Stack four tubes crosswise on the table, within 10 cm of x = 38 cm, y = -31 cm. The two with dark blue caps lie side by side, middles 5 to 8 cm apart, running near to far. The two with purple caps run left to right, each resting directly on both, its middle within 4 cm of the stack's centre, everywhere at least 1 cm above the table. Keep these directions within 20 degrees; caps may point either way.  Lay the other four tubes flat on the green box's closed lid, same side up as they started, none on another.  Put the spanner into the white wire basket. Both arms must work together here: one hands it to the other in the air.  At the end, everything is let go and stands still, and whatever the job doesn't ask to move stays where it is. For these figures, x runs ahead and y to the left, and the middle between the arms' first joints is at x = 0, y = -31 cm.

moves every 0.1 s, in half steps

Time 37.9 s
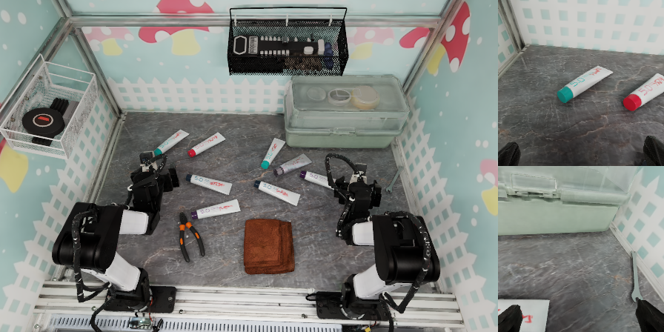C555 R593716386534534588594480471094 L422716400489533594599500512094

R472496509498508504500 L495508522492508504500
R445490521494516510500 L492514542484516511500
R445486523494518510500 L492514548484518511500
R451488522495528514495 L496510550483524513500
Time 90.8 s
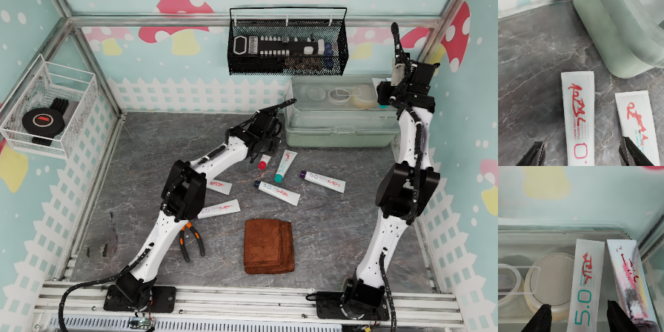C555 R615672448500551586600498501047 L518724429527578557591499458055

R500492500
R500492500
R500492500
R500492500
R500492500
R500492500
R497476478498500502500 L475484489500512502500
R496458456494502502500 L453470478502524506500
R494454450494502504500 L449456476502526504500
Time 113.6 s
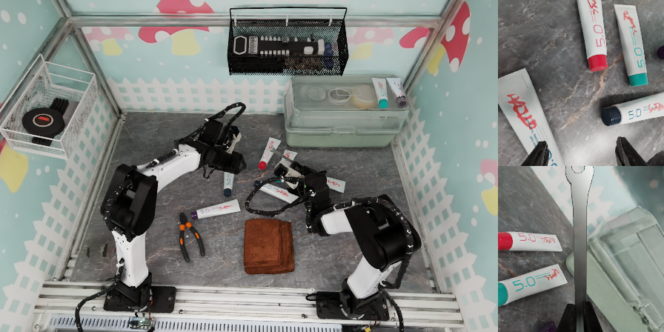C555 R538709398479526594557425534008 L491719402548582531582469452049

L542416502528552457500
L542414500530552457500
L542412498530552455500
L542414496530554455500
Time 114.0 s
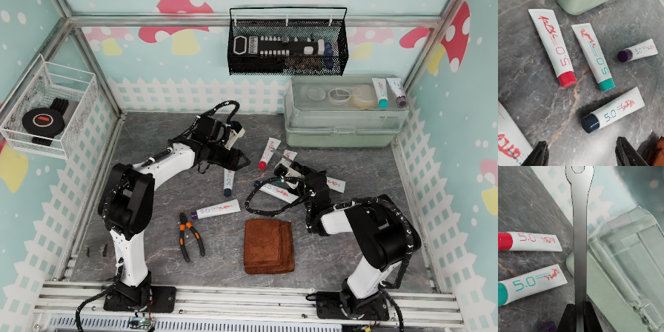C555 R538709398479526594557425534008 L495713403567570525565461434049

L542420494528554457500
L542424494526554457500
L544428498526554457500
L546434498526552457496
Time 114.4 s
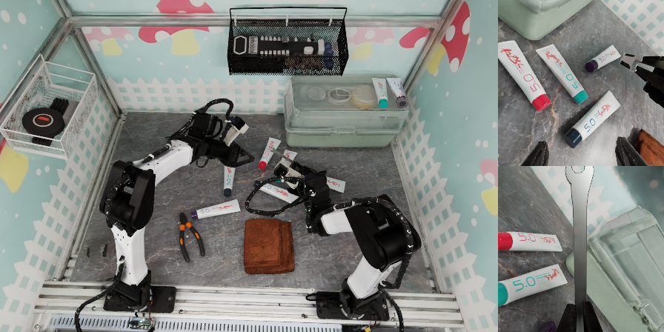C555 R538709398479526594557425534008 L501707403582555514542458419048

L542438496524548461500
L536444494522540465500
L532450495521534469500
L526456493519530473500
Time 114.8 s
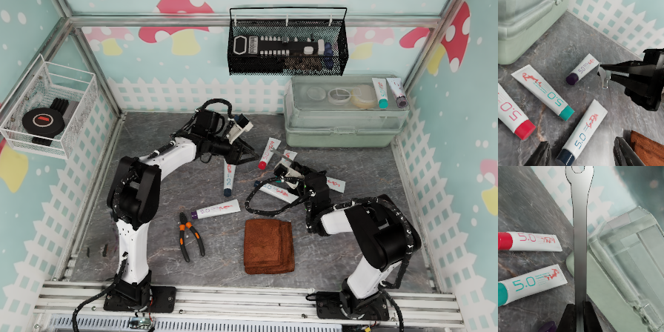C555 R538709398479526594557425534008 L506704403590544504524459412046

L526460495517526475500
L526462495515526477500
L526464495515524477500
L522464497515522479500
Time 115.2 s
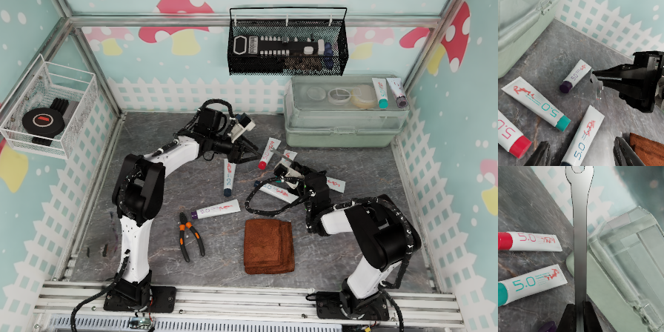C555 R538709398479526594557425534008 L508703403592538498514461409046

L514468493513518481500
L512466493511514485500
L510468494509512488500
L508470494507512488500
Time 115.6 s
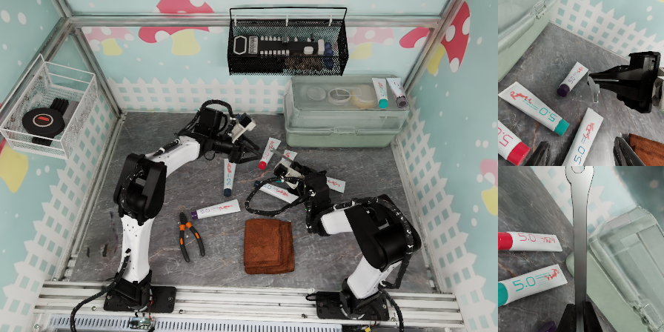C555 R538709398479526594557425534008 L509703403593536497511462408046

L508470496507510488500
L508470496508510490500
L506476496508508492500
L504482498506506494500
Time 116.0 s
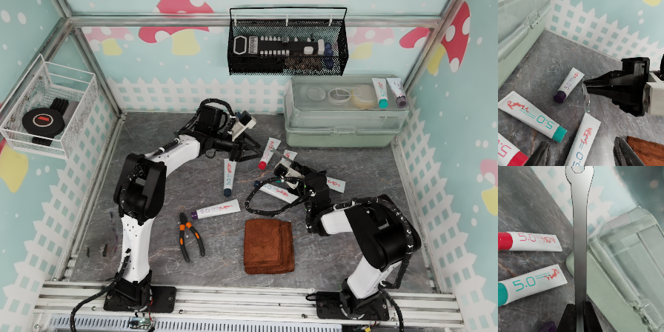C555 R538709398479526594557425534008 L510700403595532494506464407046

L502494496
hold
hold
hold
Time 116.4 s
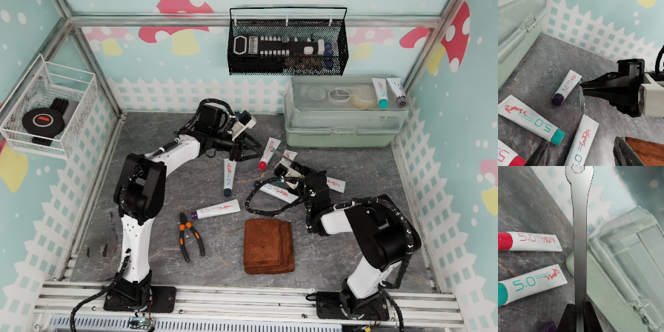C555 R538709398479526594557425534008 L510699403595531493505465406046

hold
L526510499
L548516498
L560522497
L548518504
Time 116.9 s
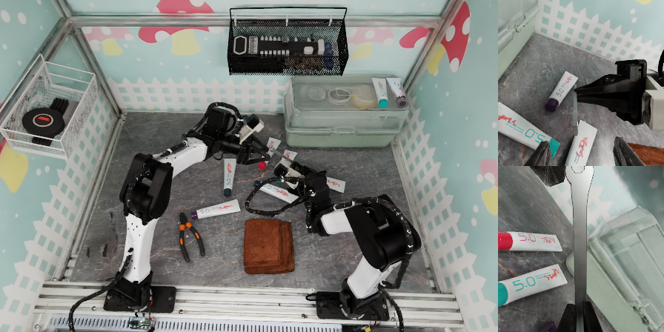C555 R538709398479526594557425534008 L517702400595530490501465406046

L537512512498492502484
L529504519500490502484
L525504519500490502492
L523506517500490502500
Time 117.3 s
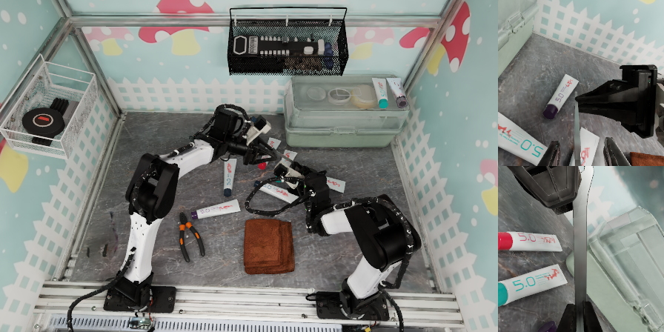C555 R538709398479526594557425534008 L522703400595530491502465406030

L523508511500492504500
L521508511498492504500
L519508513498492502500
L517508513498492502500
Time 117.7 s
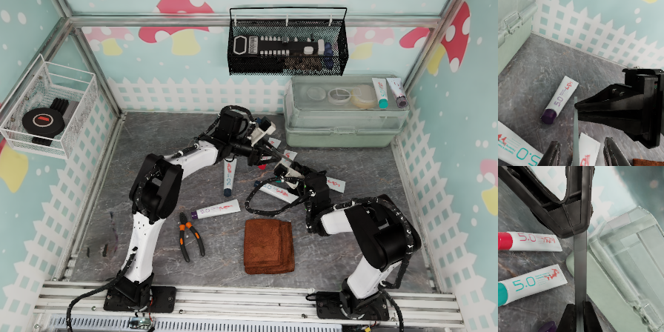C555 R538709398479526594557425534008 L525704400595530491502465406030

L515508513498492502500
L511506514500492504500
L505502514500492502500
L503500514500494502500
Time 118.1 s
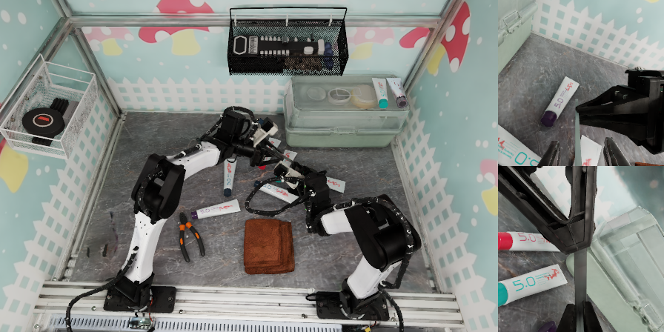C555 R538709398479526594557425534008 L527704400595530491502465406030

L501502512498494502500
L501502512498494502500
L498504508498494504500
L498504508
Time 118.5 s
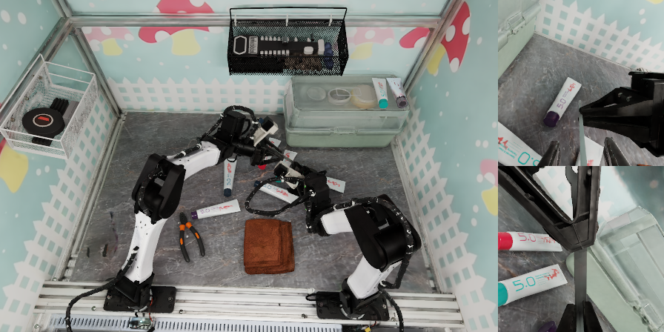C555 R538709398479526594557425534008 L527704401595531493504466406030

L498502504
hold
L498504498
hold
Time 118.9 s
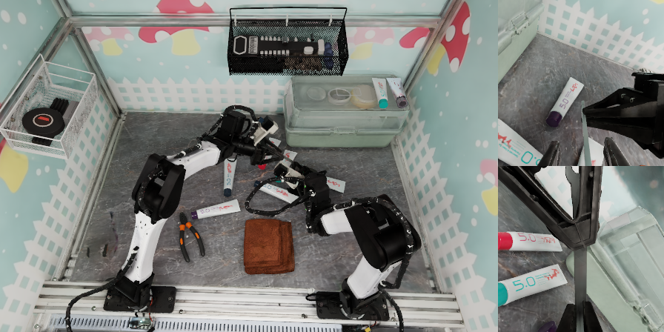C555 R538709398479526594557425534008 L527704402595532494505466406030

hold
hold
hold
hold
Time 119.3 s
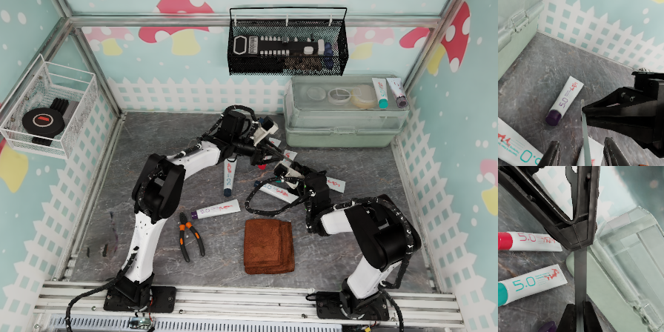C555 R538709398479526594557425534008 L527705402595532493505465406030

L500498498
L500498496
L500498496500500498470
L500498496500500498470
L500498496500500498489
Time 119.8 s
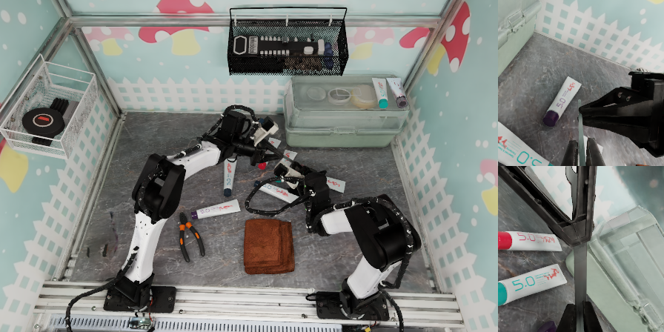C555 R539709398479526594557425534008 L527704401595531492504464407003

hold
hold
hold
hold
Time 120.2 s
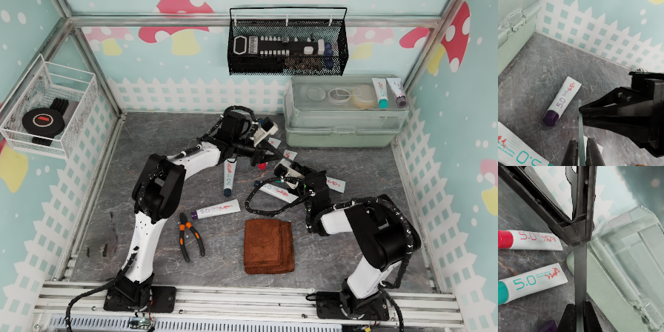C555 R539709398479527594557425534008 L527705401595531492504464407003

L498496500
R500494500 L498496500
R500494500 L498494500
R500494500 L500494500
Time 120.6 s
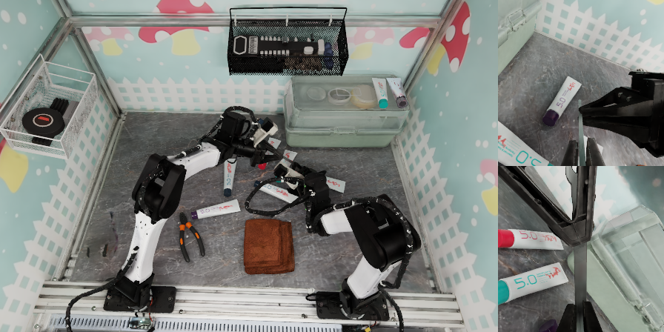C555 R539709398479527594557425535008 L527705401595531492504464407003

R500494500 L500494500
R500494500 L500494500
R500494500 L500494500
R500494500 L500494500
R500494500 L500494500
R500494500 L500494500
R500496500 L500496500
hold
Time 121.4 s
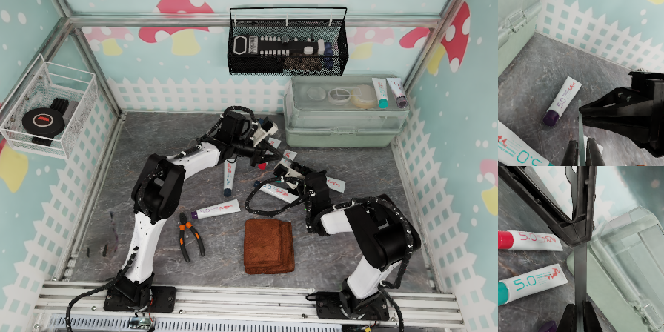C555 R538709398479527594557425534008 L527705401595531493505464407003

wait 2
R500498500500500502538
R500498500500500502538
R500500498500500500526 L500496498
R502506498 L500494494
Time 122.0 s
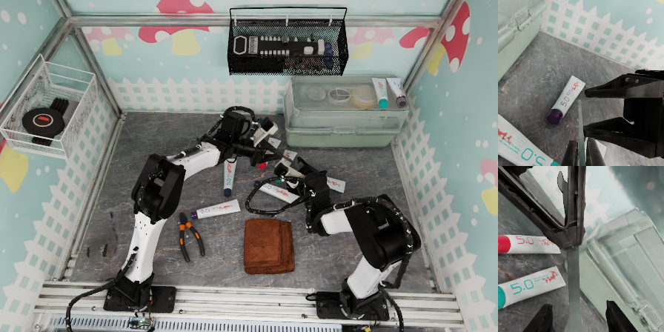C555 R538708399478525594558426533045 L527705402594532495507465407003

R502508498 L502494494
R500508498 L502494494
R502508498 L502494494
R502508498 L500494494
R500508498 L500494496
R507494472 L500496498
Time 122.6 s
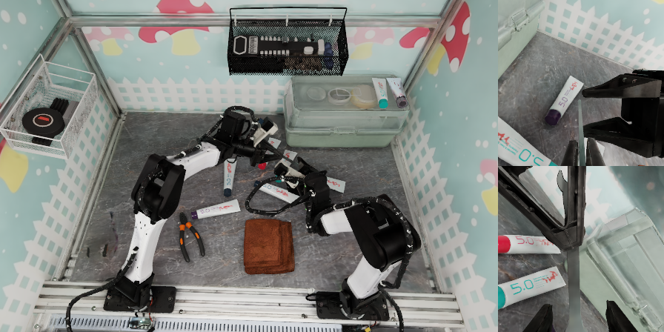C555 R538708398478525594558426533045 L527705401595532494506464407003

R512480447500500500500 L500496498
R509482442 L474480501502496500497
R504492452498504502500 L450466504504492500497
R500512466494506502500 L432452505504488500497
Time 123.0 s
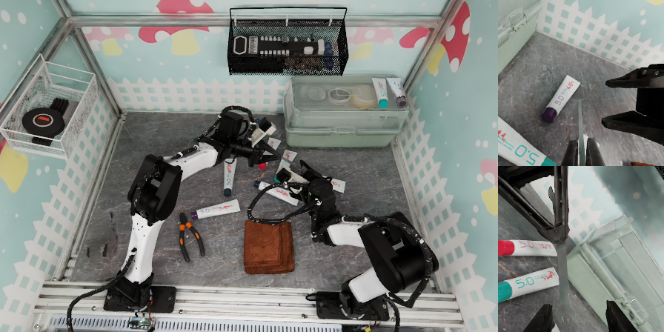C555 R538702391477521595559425531045 L524702400595531495506464407003

R497526476490510502500 L421446514506484500497
R493526488490514504500 L419450516506482502497
R490524496490516506500 L420460510504482504497
R496522500492516506500 L444480507502486506497
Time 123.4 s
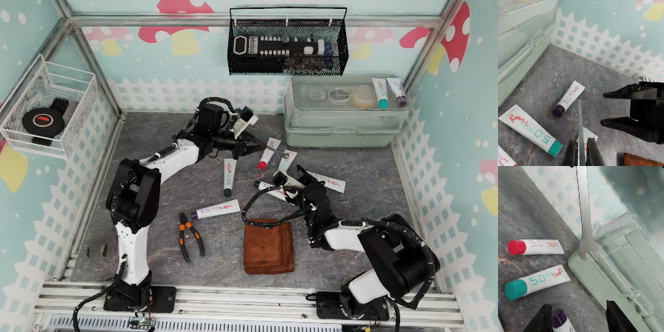C555 R536704388479523595562428531045 L511691401595530504514467407003

R496520508492516506500 L444482509502484506497
R495518514492518508500 L438482511502482506497
R489516517492518508500 L425478514502476506497
R491516512494514506500 L437482517502478506497
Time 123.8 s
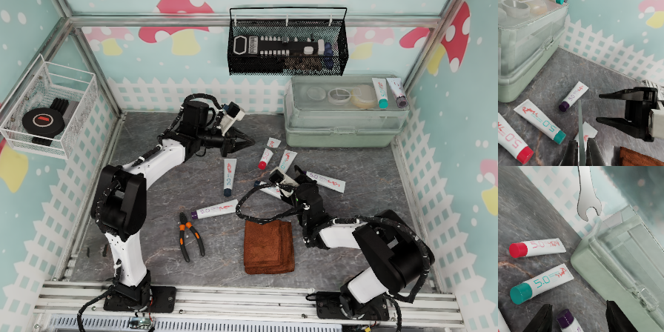C555 R534704389484525596566431529045 L502684401595530511521469407003

R495520512494516506500 L437476517504478506497
R495520512492516506500 L437476515502476508497
R489520517492516508500 L427476513500474508497
R491516514494514506500 L439484517500476506497
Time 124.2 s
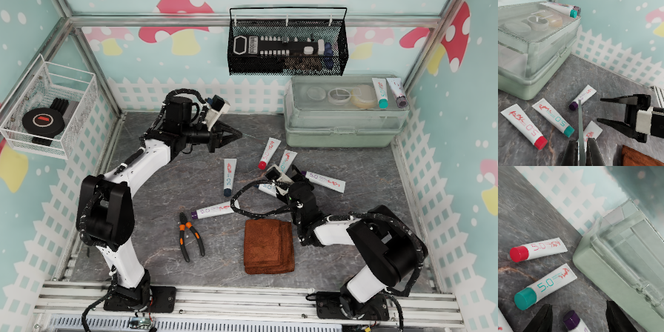C555 R532705390488526596570434526045 L492676402593529521529472409003

R493518512494514506500 L437482517500476506497
R493522512492516506500 L435486515496474506497
R491520514492516506500 L425482516496470508497
R493520512494514504500 L437486517496474506497
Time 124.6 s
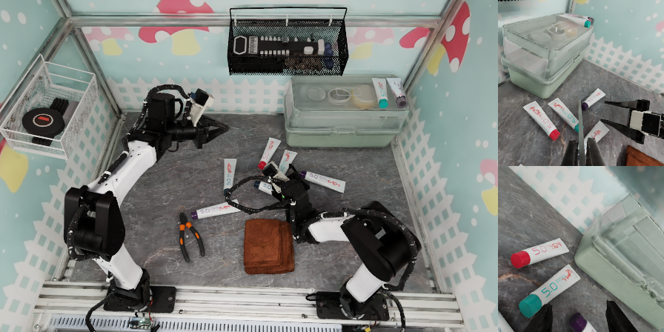C555 R530706392492527596574437524045 L482669403590529532539475411003

R494522510492514504500 L437482515496474506497
R494524510492516506500 L435484515494472506497
R491522512492516506500 L421480518494468506497
R492520510494514504500 L435484517496472506497
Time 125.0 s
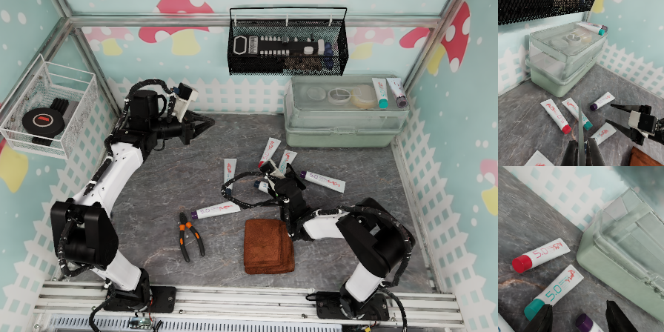C555 R528707393496528596577440521045 L472663403586529542549476416003

R494524510492514504500 L435480515498472504497
R494524510492516504500 L433476515496472504497
R491524512492516506500 L419470518498468504497
R492524508492514504500 L433476519498472506497
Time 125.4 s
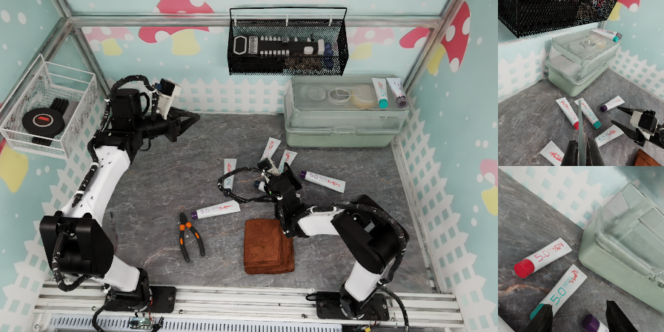C555 R526707394500529596581444517045 L462658403580530552559477422003

R494526508492514504505 L433466517500472506497
R494526508492516504505 L431462515500470506497
R490526510492518504500 L419456516500466504497
R494524508492514502500 L429464515500470504497
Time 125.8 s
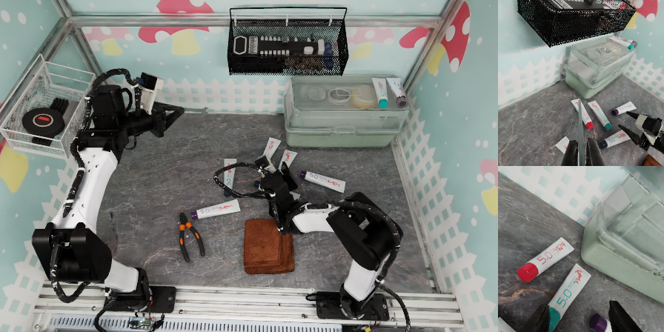C555 R524708396504531595584447514049 L452652404573530562568478430003

R496526508492514502500 L431464513500470504497
R496528508492516504500 L429466513498468504497
R492528508492516504500 L415462516498464504497
R492526506492514502500 L429468515500470504497
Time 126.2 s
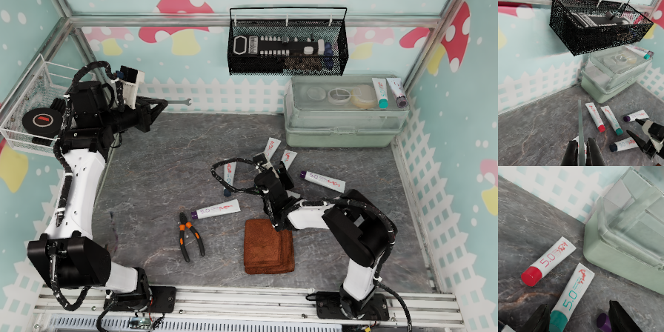C555 R523709397507533594587451511049 L442645404564529571577480439003

R496526506492514502500 L428466511500470506497
R496526506492516502500 L424466512498468504497
R492528508492518502500 L412460512498464504497
R494528504492514500500 L426468511498470504497
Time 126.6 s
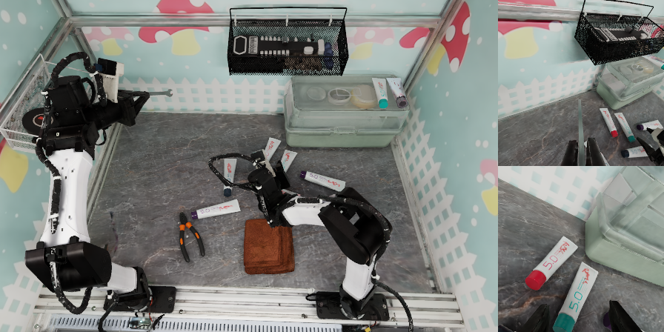C555 R521710398511535593589455507049 L432638404554529579584482449003

R496530504492514502500 L426472509498470504497
R498530504492516502500 L422472510496468504497
R494530508492518502500 L408466510498464504497
R494528506492514500500 L424474512498470504497
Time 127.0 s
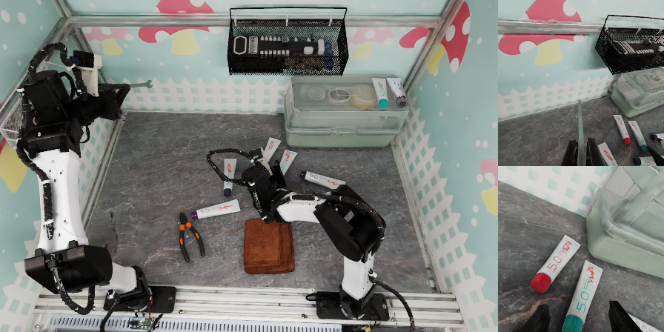C555 R519711399514537592591459503049 L422630403543527586590484460003

R496528504492514500505 L423486516496470504497
R498530504492516500505 L415494520492470502497
R494530506492518502500 L399486521492464502497
R496530502492514500500 L415494522494470502497
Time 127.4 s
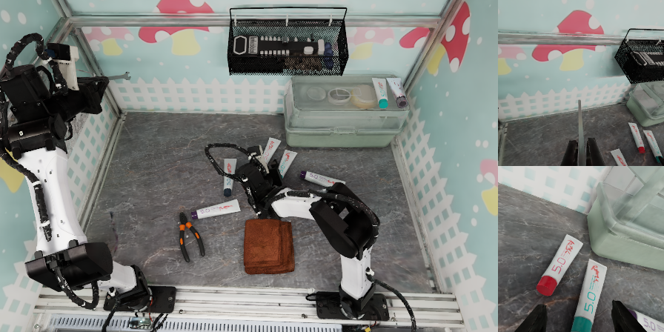C555 R517711401517539590593463499054 L411624402531527591595486472003

R498530502492514498500 L415504522492470502497
R500530502492516498500 L407510522492470502497
R494530506492518500500 L389504523494466502497
R498530502494514498500 L409506522494472502497
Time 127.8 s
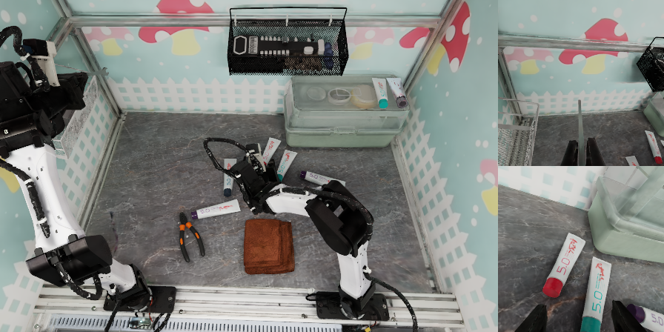C555 R515712402520542589594466495054 L399622402519527594598487484003

R500532502492514498500 L411518522494472502497
R500534502492516498500 L407528522494472502497
R496532506492518500500 L389536525496468504497
R500530502494514498500 L403534527496472504497
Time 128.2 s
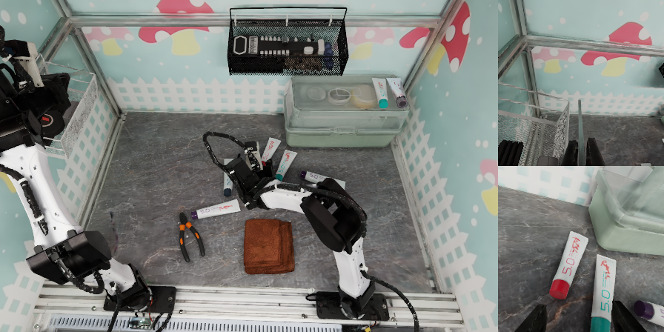C555 R513713403523544587595470490054 L388623402508528596599488495003

R502534502492516496500 L411552532496474504497
R500536504492518498500 L411564534498474504497
R496534508492518498500 L411568532498472504497
R498538508490520500500 L429566523486478505497
